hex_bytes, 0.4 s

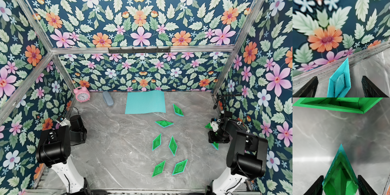R 392 875 382, 3 100 9, 100 -2 -2, 53. L -550 828 472, -84 34 41, 44 0 90, 74. Camera 910, -2 76 65, 100 3 0

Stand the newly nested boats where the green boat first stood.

8038057FE80880F7EA70A800800800800800800356
